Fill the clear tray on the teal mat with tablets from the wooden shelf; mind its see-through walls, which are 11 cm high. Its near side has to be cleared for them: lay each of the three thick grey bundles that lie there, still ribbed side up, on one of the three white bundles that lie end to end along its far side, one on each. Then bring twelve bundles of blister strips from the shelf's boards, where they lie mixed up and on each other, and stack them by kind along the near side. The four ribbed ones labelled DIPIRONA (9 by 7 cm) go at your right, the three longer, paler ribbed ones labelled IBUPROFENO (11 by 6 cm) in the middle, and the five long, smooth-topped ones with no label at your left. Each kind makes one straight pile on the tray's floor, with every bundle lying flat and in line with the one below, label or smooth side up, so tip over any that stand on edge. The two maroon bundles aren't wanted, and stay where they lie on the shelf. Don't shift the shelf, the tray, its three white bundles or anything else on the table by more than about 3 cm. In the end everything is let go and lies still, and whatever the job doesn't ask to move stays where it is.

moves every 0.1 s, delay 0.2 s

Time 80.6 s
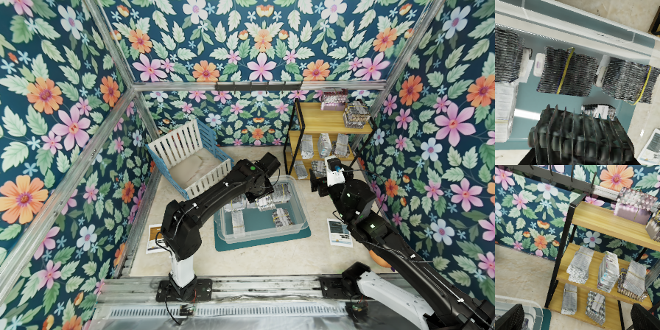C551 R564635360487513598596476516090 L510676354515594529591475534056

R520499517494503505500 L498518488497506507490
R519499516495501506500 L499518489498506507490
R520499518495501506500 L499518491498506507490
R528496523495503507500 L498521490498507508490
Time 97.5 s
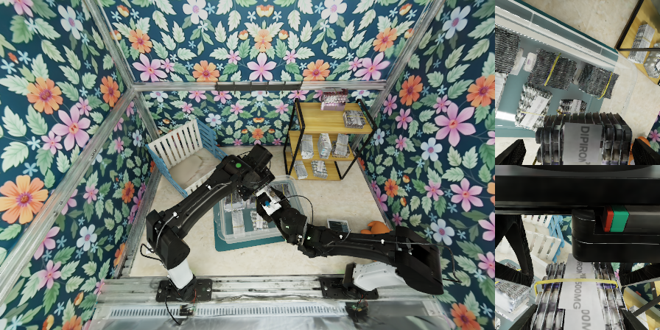C551 R512661349458512590579456543064 L508660355528588539579456543091

L501511503499500501479
L502509503499500500490
L501508502499500500490
R498498500 L501506502499500501490
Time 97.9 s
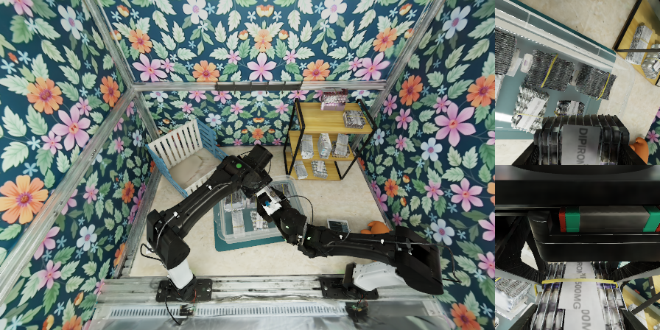C551 R513662349459513590580456542064 L509661356528588539578456543063

R498496500501499500526 L501504502
R498495499501498500526 L500503501
R498495499501499501518
R500496500 L499493499
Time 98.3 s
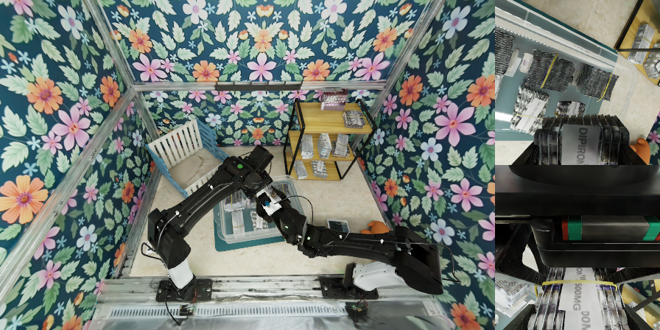C551 R512662349459514590578455543088 L509664356527589537579458544063

R501496501 L498490498
R501496501 L498490499
R508497488 L495490504
R516498475 L492489509502499498490
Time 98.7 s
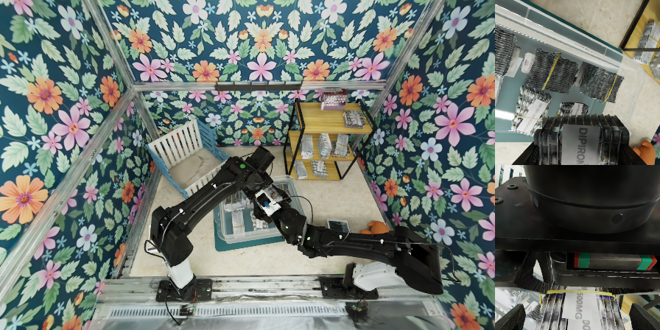C551 R512662349457513590578455544088 L509665356526589537579458544063

R517500476 L492489509
R531503487498504500500 L498489510501501499490
R540505500496507499500 L506490510500503500490
R548506502495508498500 L510493511499504501490
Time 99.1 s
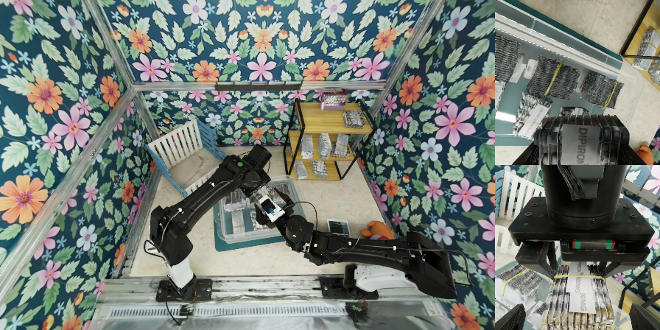C551 R514657341455509589579458544088 L507664359526589538578458546063

R549503508495509499500 L511505508496505504490
R547505512494508499500 L510514503494505507490
R544508515492508499500 L511516499494506507490
R532513511492505498500 L508512497495505506490
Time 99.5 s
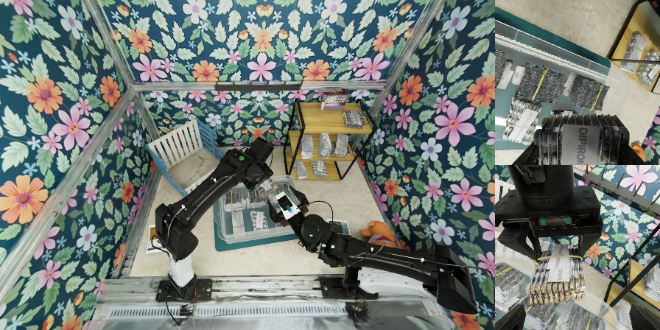C551 R529651343462506592585462537088 L510661363526588539579458544063

R529512511492504498500 L509512495496506506490
R530508514492505500500 L512513493496506507490
R535502518492507502500 L514516493495507508490
R527499513494505503500 L511516495496506507490
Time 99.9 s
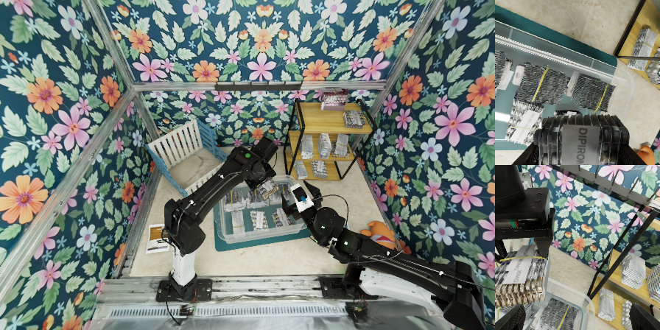C551 R540650348469510594587464533088 L513663363524590536582462542063

R525495513494505504500 L509518494496506508490
R527495515494505505500 L508518492496506508490
R534492519494508506500 L512519491496507509490
R527494514495506505500 L510517492496506508490
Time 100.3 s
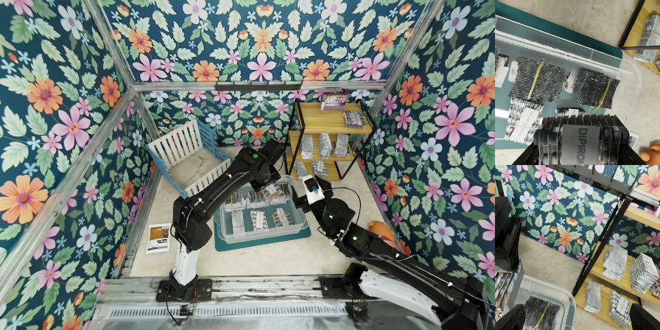C551 R550647353476512596591469526088 L517667362521592532586467539063

R524494514495505506500 L510519491496506509490
R526494516495505506500 L509520490496506509490
R533491520495508507500 L511521489496507510490
R524495516495506506500 L508519490497506509490
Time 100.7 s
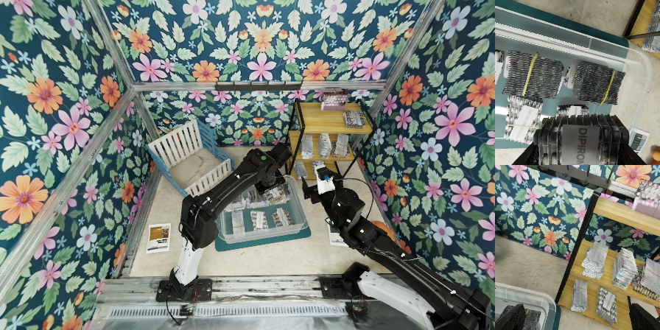C551 R560643359484512598595474518088 L521671360517594529590473535063

R522496516494505507500 L508520490497506509490
R525497517494506507500 L508521490497506510490
R532494522494508508500 L510523489497506510490
R525497516495506507500 L508521490497505509490
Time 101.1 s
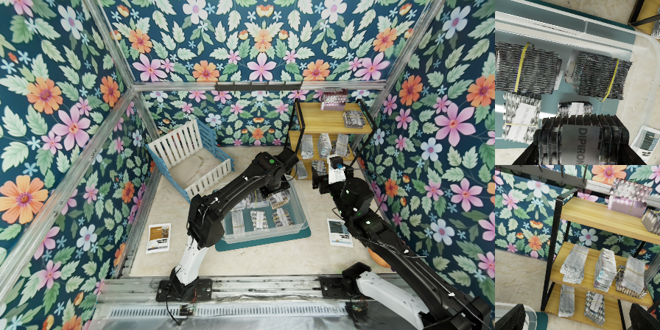C551 R570638365493512599598481510088 L524675358514596526593478531063

R523497516496505507500 L506522489496505510490
R526496518496506507500 L506521490497506510490
R532493523496507508500 L508523489497506510490
R526495518496506507500 L505522489497506510490
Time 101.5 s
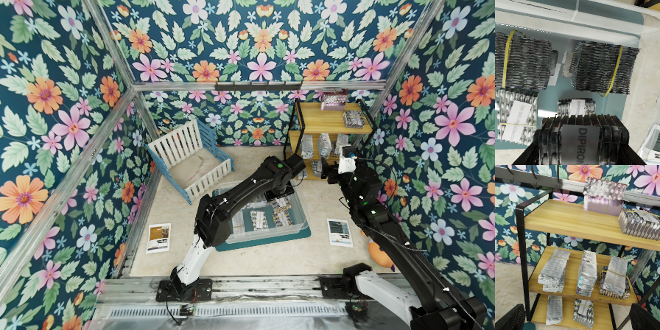C551 R579634371500513599599486502088 L529680356510596524595484527063

R524495517496505507500 L505522489497505509490
R525496519496505507500 L504522490497505509490
R531493524496506507500 L505524490498505510490
R526498519496505506500 L504522491498505509490
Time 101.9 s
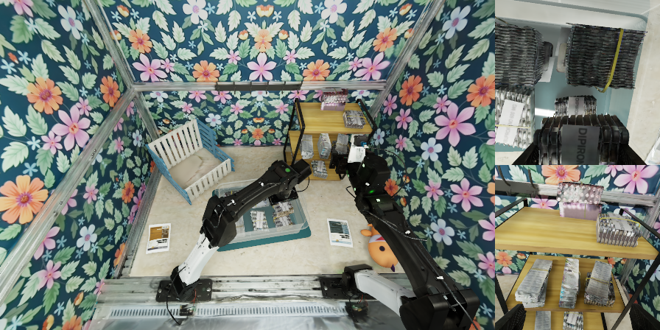C551 R588629378507513599599492494088 L532685353506597523597489523063

R523499519496504506500 L503523491498505509490
R522500519496503506500 L501522492498504508490
R523498521497503505500 L500521494498503507490
R522500518497503505500 L500522494498503507490
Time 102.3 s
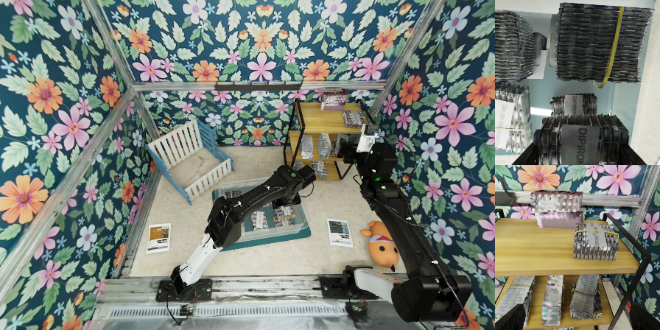C551 R597625385512514598599496488088 L534689351502598522598494519063

R516502514497502504500 L500522494498503507490
R510505509497501504500 L499520495498503506490
R507507509496501503500 L497523495498502506490
R505508510496500503500 L496524496498502506490
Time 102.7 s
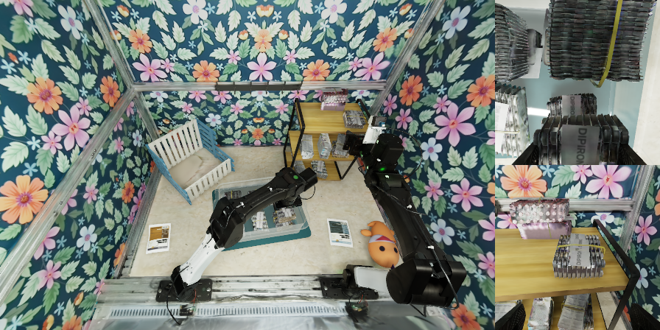C551 R602623390515514598599498485088 L535692351501598522598495518063

R506508512497501503500 L496524496498502506490
R506509511497501503500 L497520497499502505490
R506508510497501503500 L497520497499502504490
R506505510498501502500 L497520496498502505490
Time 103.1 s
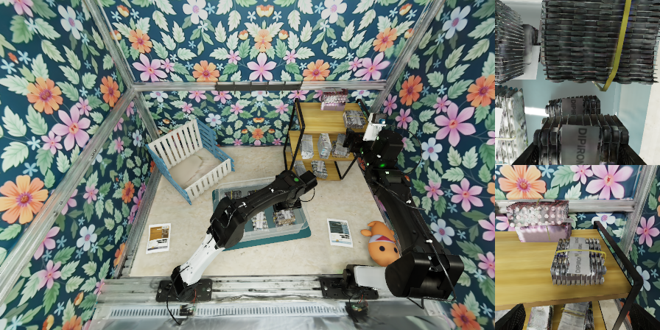C551 R602623392514515598599498486088 L535696351500598522598496518063

R506504510 L497518496498502504490
R506505507498501502500 L498513496499502503490
R506505505 L496513496498501504490
R506504503 L496510495498501504490
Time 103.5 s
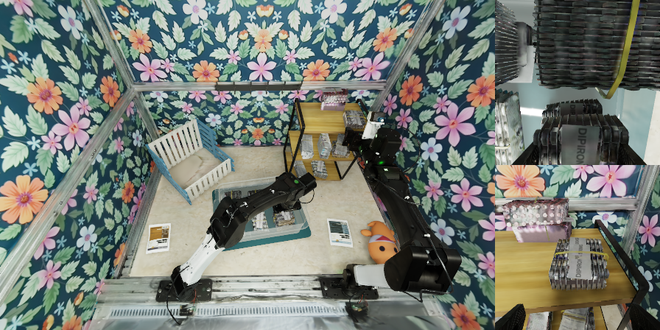C551 R603624395514516598599498486088 L535699351500598522598496517063

R505504503 L496507496499501504490
R505504503 L496507496499501504490
R504505502 L496507496499501504490
R503505501 L496507496498501504490
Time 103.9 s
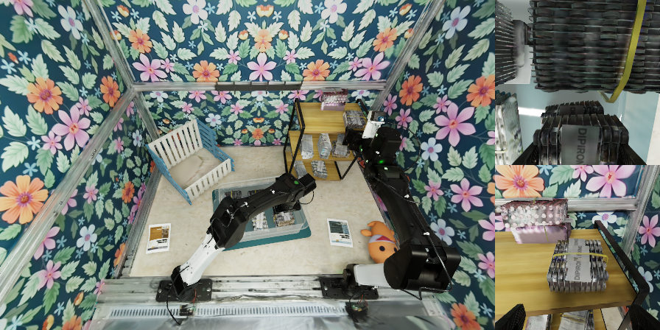C551 R603623395514516598599499486088 L535700351500598521598497517063

R501504500 L496507496498501504490
R500502500 L496507497498501503490
L497505498
L499501499
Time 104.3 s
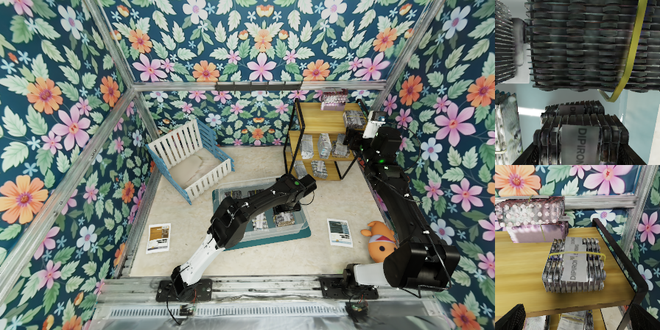C551 R604624396515517597599500485088 L535701350498598521599498517063

hold
hold
hold
hold
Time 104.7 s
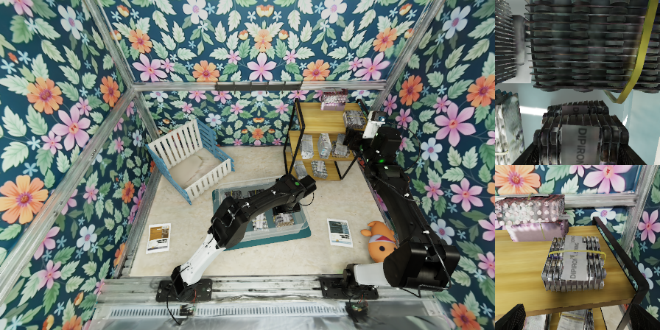C551 R604625396515518597599500485088 L535701350497598520599500516063

hold
R500500507501500500500 L501504500
R501501514502499500500 L501508500
R502501524 L501509500
R503499528 L501509500
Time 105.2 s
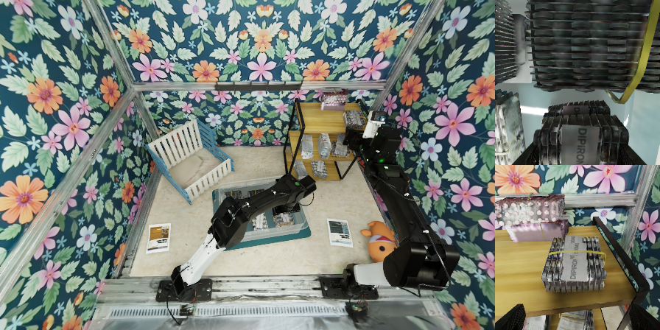C551 R604625397515518597599500485088 L534702350496598520599500516063

R504494524504500499500 L501508500
R504490519504500499495 L501508500
R503489516505500499495 L501508500
R503489515504500499500 L501507500
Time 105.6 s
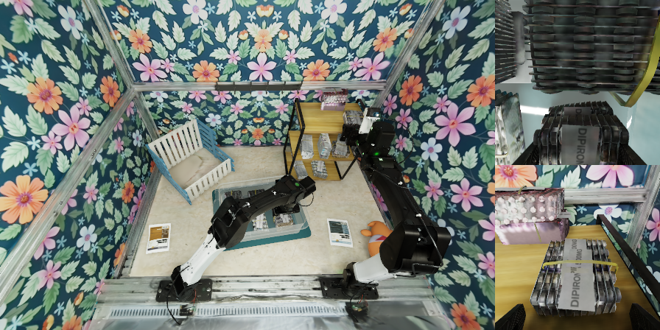C551 R605628405514520597599500486087 L534703350496598520599500516063

R502493513503500499500 L501507500
R502495511 L501507500
R502496510 L501507500
R502496509 L501508500
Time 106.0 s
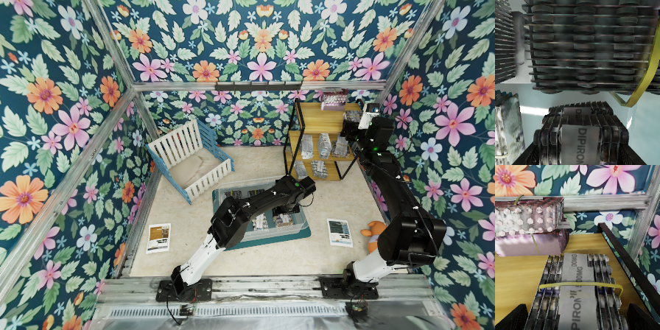C551 R605626410514518597599500486084 L534703350496598520599500516063

R502497508 L501507500
R501499505 L501507500
R501500503 L501508500
R501499502 L501507500500500500517
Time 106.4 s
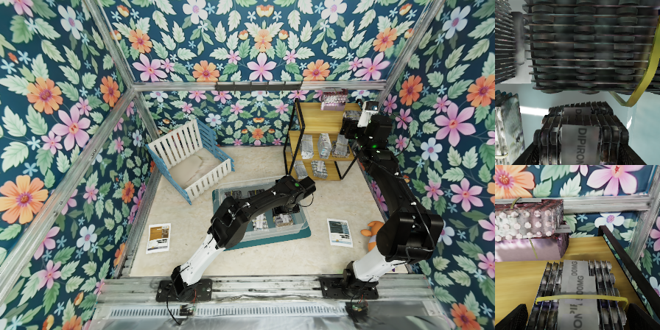C551 R606626412514518597599500486084 L534703350496598520599500516063

R501499501 L501508500500500500517
R501499501 L500507500500500500512
L500505500
hold
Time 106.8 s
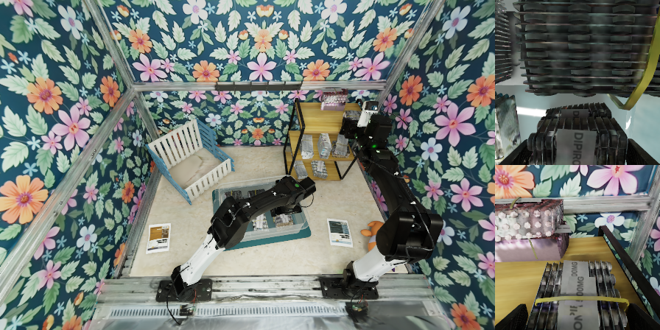C551 R606626412514517597599500486084 L534704349496598520599501516078

R500502501
R500504501
R500506500
R500506500
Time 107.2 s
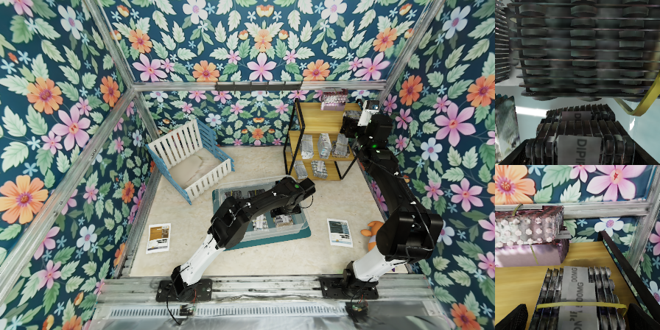C551 R606625412514515598599501486084 L534705350496598521599500516078

R500504500
hold
hold
hold
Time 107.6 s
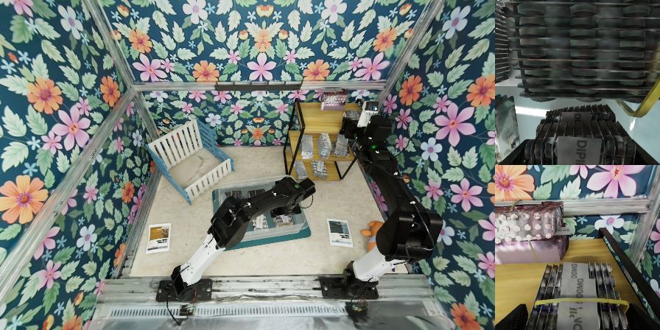C551 R606626412514516598599500486084 L534705350496598521599500516078

R500500500500500500466 L500484500
R500500500500500500466 L499468500
R500500500500500500482 L499464500
R500500500500500500487 L496460498501500501500
R500500500500500500487 L492461495503500504500
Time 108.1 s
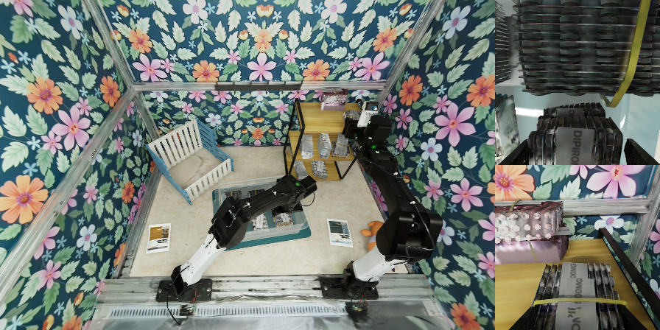C551 R606626412514516598599500486063 L537698351500597523599497516078

R500500500500500500487 L485464496504499503500
L479467496505498502500
R500489499 L474468499504496499513
R500478498 L473456503505495495513
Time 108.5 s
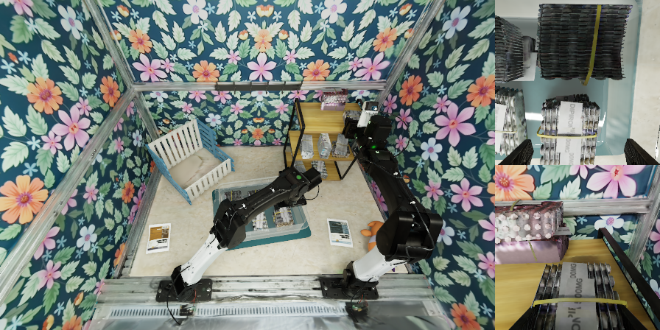C551 R606626412514516598599500486063 L536689351499597525599497515078

R488477489501499500490 L477451505506494492507
R476479479503497499490 L478456506506494491500
R466483470504496498490 L479465505504494493500
R467481469505496498490 L484474503503495494500
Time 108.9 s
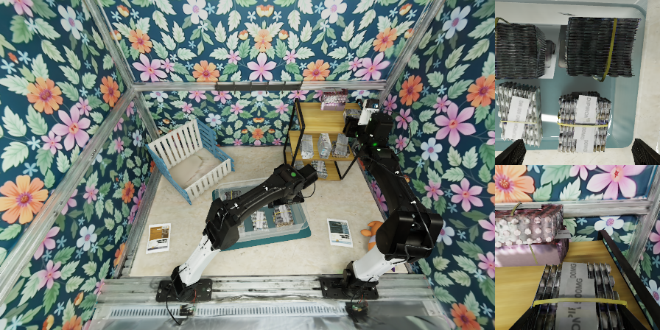C551 R605625412514518597599500486063 L530680351502596528598493518091

R468478468507496498490 L486474504503495493500
R470481468508496498490 L485473503502495492500
R467484466509496497490 L483468504502494491500
R474479472509496498490 L487469503502495491500
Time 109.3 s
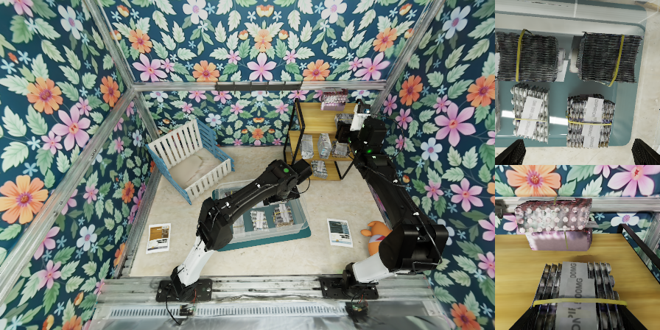C551 R593626404508518598600498492063 L526677352502596529597491521091

R472482473509495498490 L487470501502495491500
R472485472509495497490 L486471499502495491500
R467488467509494497490 L483470499501495490500
R472486472508494497490 L485472500501495491500
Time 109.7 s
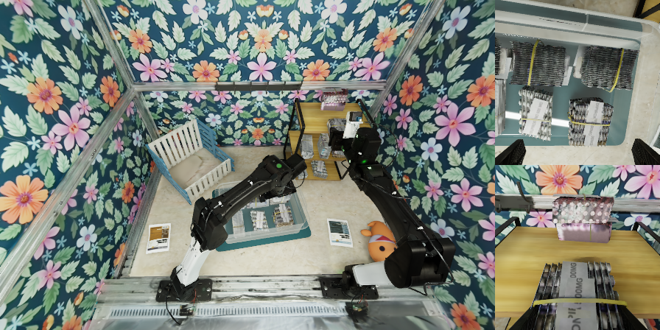C551 R584626396503514599600496498063 L523672354505595531596486525091

R473489474508494497490 L486472501502495490500
R473493475508495497490 L486473500501495490500
R468496470507494496490 L484472499501495490500
R473495475506494497490 L486473500502496490500
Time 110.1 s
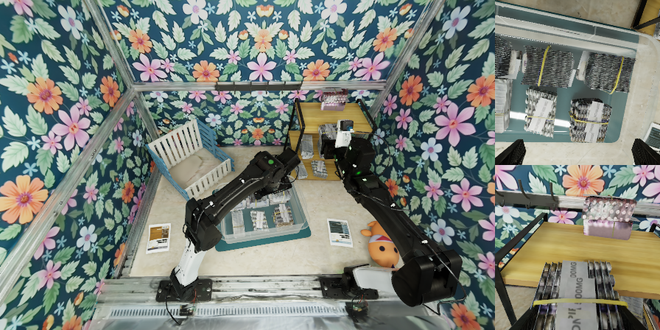C551 R574627389496510599600492505063 L519667354509595531594482529091

R475498477505494497490 L486474498502496490500
R476499477506495497490 L486474498502496490500
R470499473507494496490 L485473499502495490500
R477492477508496498490 L488475500502495490500
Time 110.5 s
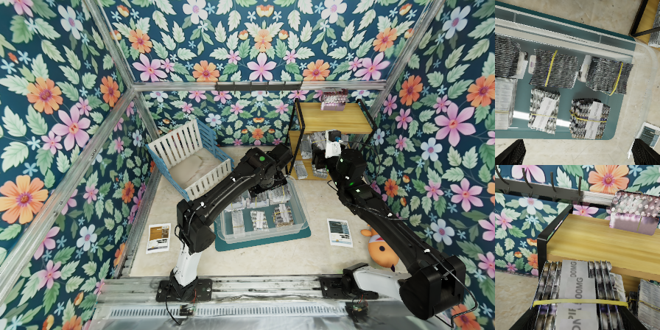C551 R564634382487512598598487514063 L514663355512594532592477532091

R479490479508497498490 L487475499502496490500
R479491479508497498490 L486476498501496490500
R473497476508495497490 L485475498502495490500
R480494480507496498490 L488477498502496491500
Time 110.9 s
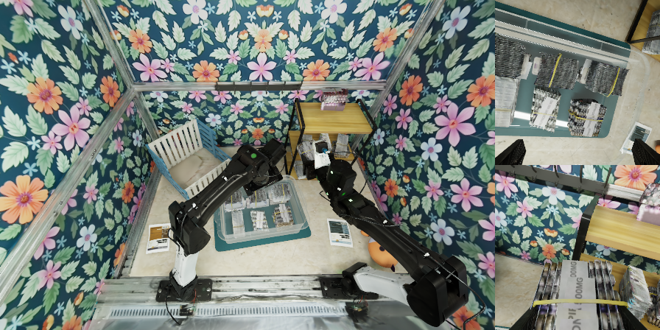C551 R554639376480513597596481522063 L510659356516593533589472536091

R481494481507497498490 L488478497502496491500
R479493480507497498490 L488479497502497491500
R472497476507496498490 L486478497502496490500
R480495481507497499490 L489479497503497491500
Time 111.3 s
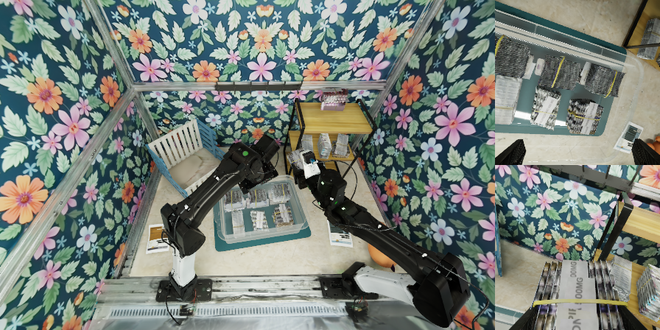C551 R545644370474515595592475529063 L507655356518592533587469539091

R481496482507498499490 L491479498503497491500
R480498483506498499490 L492481498503497491500
R472502479506497498490 L491483499503496491500
R478502484505498498490 L492483498503497492500
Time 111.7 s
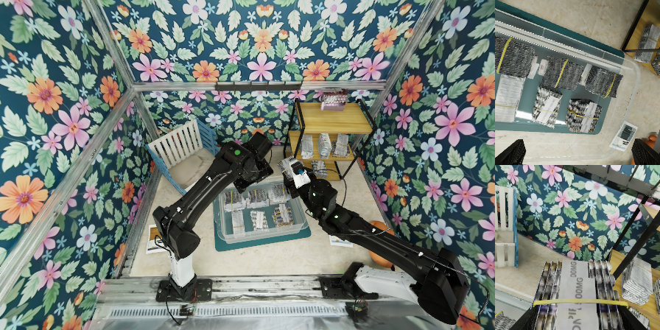C551 R536648364469514594589470534063 L504653356521592534584465541091

R479504485504499498490 L494484498503497492500
R479504485505499498490 L496486499503498492500
R473505482505497498490 L496489499503497492500
R478504485504498499490 L497488499503498492500
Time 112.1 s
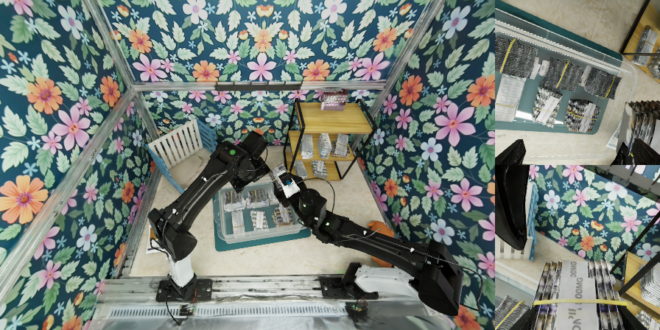C551 R526654358464516592584464539063 L502652356522591535582463543091

R483501488504499500490 L501490499504498492500
R486497490505500501490 L503490499504499493500
R487497490504500502490 L504492499504499494500
R488497491504500502490 L504491499504499494500
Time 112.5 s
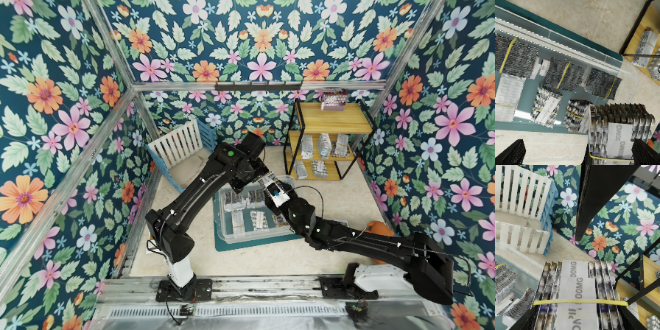C551 R519659353460517590580458543063 L501654356523591535581462545091

R491496493503500502490 L503491499504499494500
R493495494503501502490 L503490498504499494500
R494494495503501503490 L503488498504500494500
R494494495503501503490 L503487497504500494500
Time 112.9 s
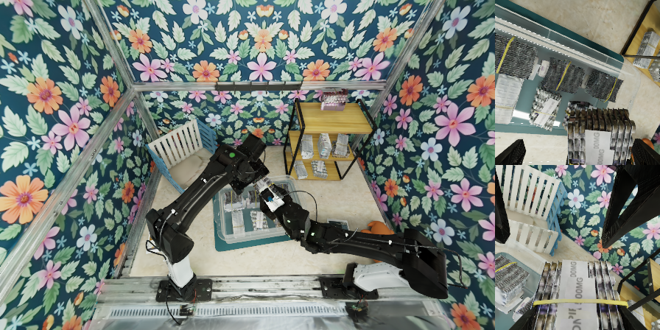C551 R515662351459518590578456544063 L502656357523591535581462545091

R494493495503500503490 L503488497504500495500
R494493495503500503490 L503489496504500495500
R496493496503500503490 L503488496504500495500
R498492497502501503490 L502487497504500495500
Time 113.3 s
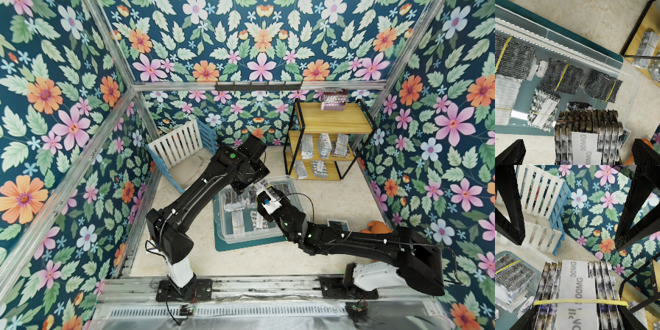C551 R512663350459517589577455545063 L502656357524591535581461545091

R500491498502501503490 L501485498504499495500
R500491498502501504490 L500485498504499495500
R500491498502501504490 L500486497504499495500
R500491498502501504490 L500487497503500496500
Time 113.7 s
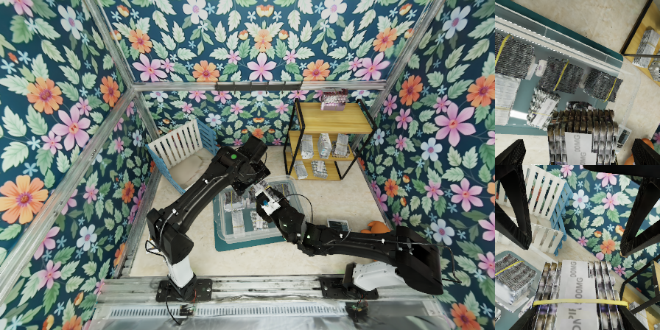C551 R512663349458517589577454545063 L503656357524590536580461545091

R500492499502501503490 L501492498502500497500
R500494499 L501498500
R501496500 L502501501
R501497500 L501502500
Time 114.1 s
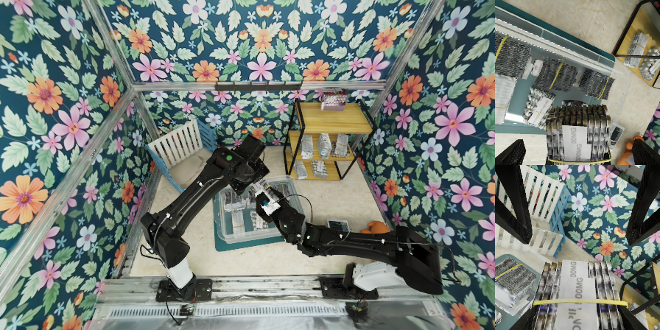C551 R512662349459515590578455543063 L503653356527588539579456544091

L501502500
L501502500
hold
hold
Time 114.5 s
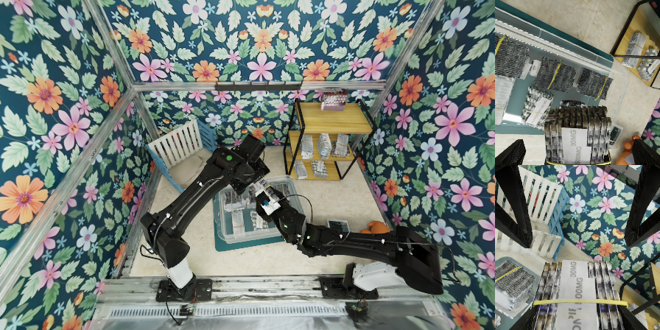C551 R512661349459514590579456543063 L503653356528588539578456544091

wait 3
L507515501
L514528503
L515528503
L514520505
L513513509503499498500
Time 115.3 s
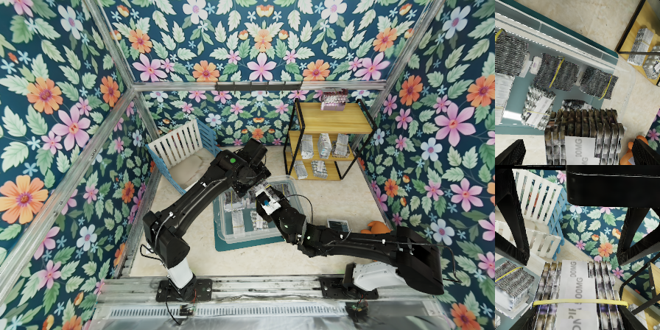C551 R512661349459514590579456543063 L505660355527590536580459544091

L509511508503499499500
L505507507
L503504506502499501460
L501503505501498501460
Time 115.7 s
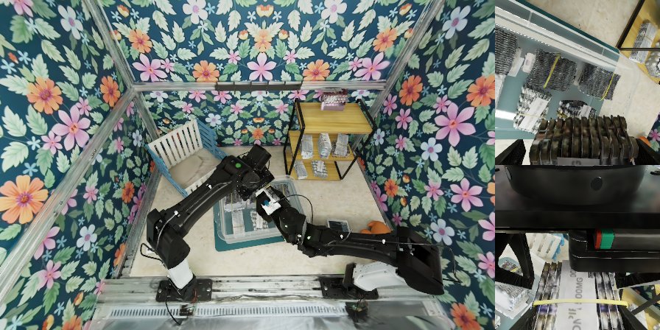C551 R512661349459514590579456543063 L508663356529588537579456543091

L500503504501498502480
L500504503501499502489
L500503503501499502489
L499503503501499502489
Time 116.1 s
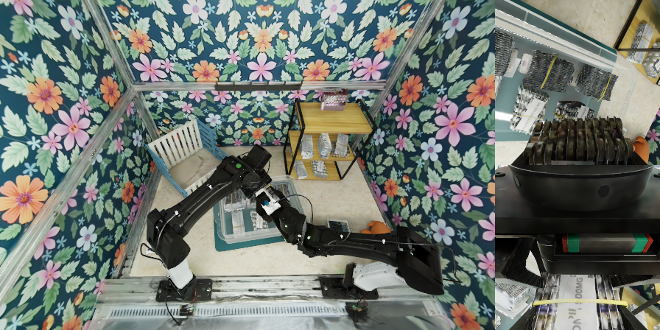C551 R512661349459514590579456543063 L509663357529588538578455543064

R499500500499500500526 L499503503
R499500499500500500526 L499502503
R498499499500500500519 L499501502
L500496499
